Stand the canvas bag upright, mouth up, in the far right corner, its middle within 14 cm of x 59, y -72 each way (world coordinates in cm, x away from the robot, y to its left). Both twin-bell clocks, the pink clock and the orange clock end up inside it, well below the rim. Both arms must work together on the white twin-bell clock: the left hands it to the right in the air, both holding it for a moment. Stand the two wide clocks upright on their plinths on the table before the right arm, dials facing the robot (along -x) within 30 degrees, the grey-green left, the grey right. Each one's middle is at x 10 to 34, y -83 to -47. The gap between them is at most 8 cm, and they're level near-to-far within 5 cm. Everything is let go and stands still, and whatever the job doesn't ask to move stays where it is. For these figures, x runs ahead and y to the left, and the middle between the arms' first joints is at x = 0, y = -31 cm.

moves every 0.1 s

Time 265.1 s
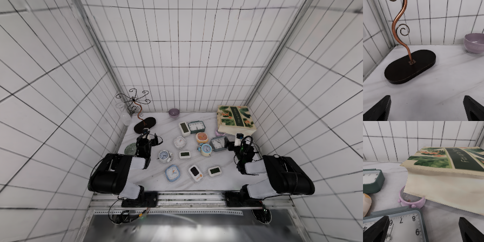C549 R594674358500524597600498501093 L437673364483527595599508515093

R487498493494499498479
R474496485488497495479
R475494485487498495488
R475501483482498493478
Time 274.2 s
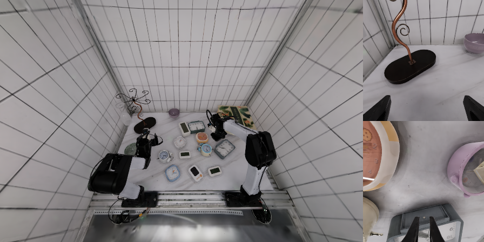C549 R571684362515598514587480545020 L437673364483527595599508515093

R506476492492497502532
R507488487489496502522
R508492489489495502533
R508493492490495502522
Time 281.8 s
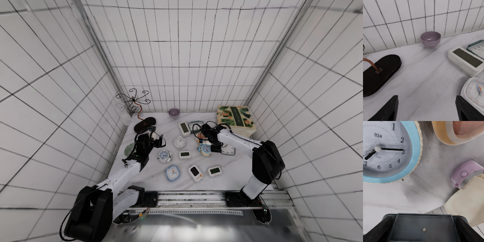C549 R567676345545584530512462592085 L459660356522540589596507473072

R494472497516479484490 L548488479486528501500
R493472496516480484490 L546487478486528501500
R492471496516480483490 L546486476487528501500
R490471495516480483490 L546484475488528501500
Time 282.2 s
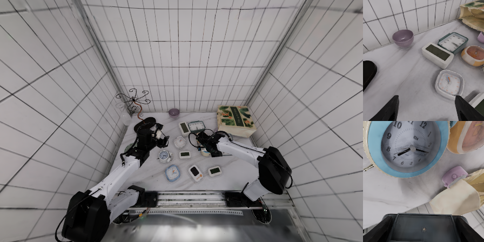C549 R563674340547575546485455588085 L472654351543549576586503449071

R491471494516480484490 L546483475488528501500
R491470493517480484490 L546485475487528501500
R490469493517480484490 L545486475486527501500
R488468493517481484490 L544486474487527501500
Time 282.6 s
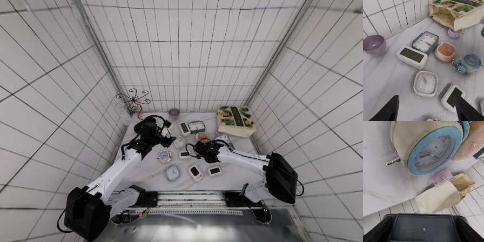C549 R559671335545565562459454578085 L486648346560556557570498429071

R487468492517481485490 L543485473487527501500
R487468491517481485490 L543484473487528501500
R487468489517481485490 L543483472487528501500
R486468488517481485490 L542483471487528500500
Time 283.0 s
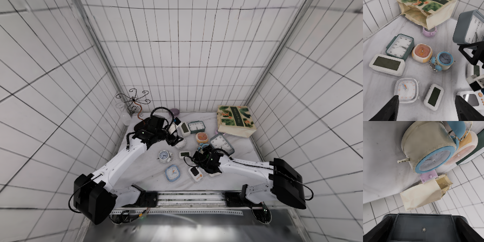C549 R554669329537554575436456563085 L499642341571561535550491414071

R486468488517481485490 L541483470487528500500
R486468487517481485490 L540483469487527500500
R485467486517481486490 L539483469487527500500
R484467485517481486490 L538483468486528500500
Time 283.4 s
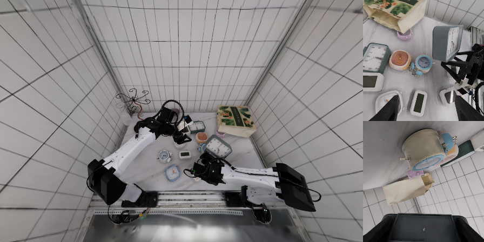C549 R549666324528545585420462546085 L511636337576563514530484406071

R483468484517481486490 L537482468486528501500
R483468484517481486490 L537482467485528501500
R483468483517481487490 L535483465485528501500
R489470490515488492490 L530497466487520501500
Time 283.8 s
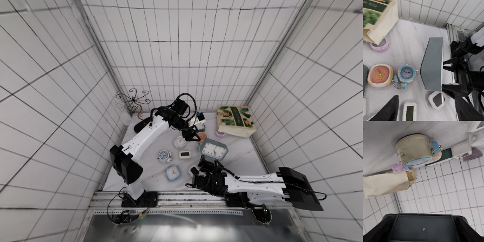C549 R543663317513535593407472523085 L525629333576564489505477403071

R495473497513494496490 L524511469489513501500
R499476502511499499490 L512514474490507501500
R501478503510500501490 L514514482493504500500
R501479503510501502490 L516512489495501499500
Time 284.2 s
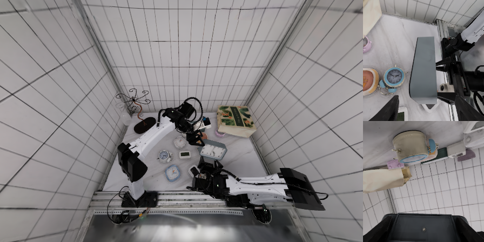C549 R541661315508532594404476517085 L531633326573565477496470405071

R501479502509501502490 L519512489496501499500
R501481502509501502490 L515507491497501499500
R500485501507501502490 L512505494
R500489501505501502490 L510506497
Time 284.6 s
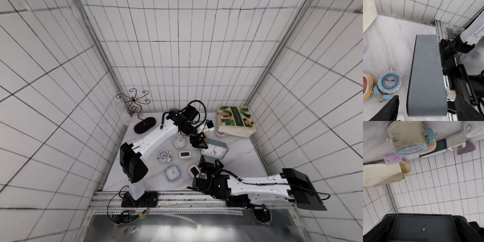C549 R541658316509526596404475515085 L535636323573563476495469405071

R500494501 L510509496
R499496501 L510509495
R499498500 L509509495
L509510496
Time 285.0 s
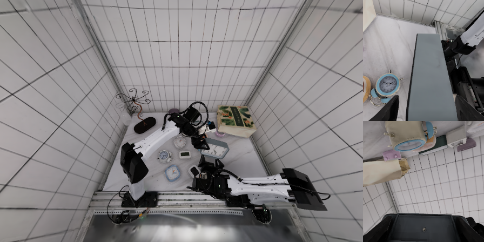C549 R542656316509523597405474515085 L537637323574563476495469405071

L509510496
L507509497
L505508497
L503507498497500501460
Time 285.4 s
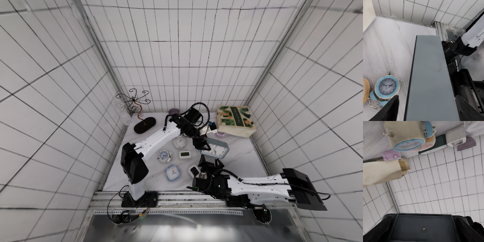C549 R541656316509523597405473515085 L539638322574563476495470405071

L502507498497500501460
L502507498497500501460
L501507500498500502460
L501507500499500502460
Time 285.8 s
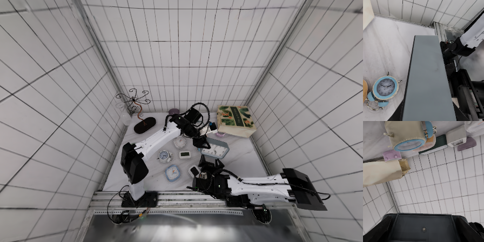C549 R542656316509524597405473516085 L539638322574562475494468405042

L501506500499500502460
L501506500
L501506500
L501506500
L500505500
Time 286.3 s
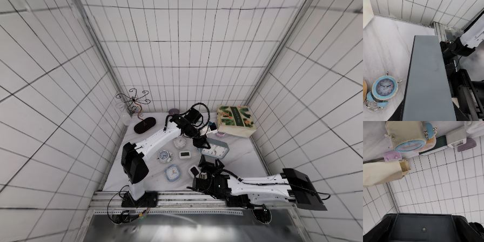C549 R542657316509524597405473516085 L539638322574562475494468406042

L500505500
L500505500
L500505500
L500505500
R499499501500500499514 L500505500
R499499501500500499509 L500505500
R499499500500500499509 L500505500
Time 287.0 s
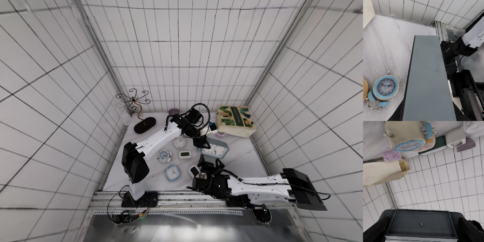C549 R541656316509524597405473515092 L539639322574563475495468405042

L499501498
L499500497
L499500497
R499497490 L499500497
R498494479 L499500498
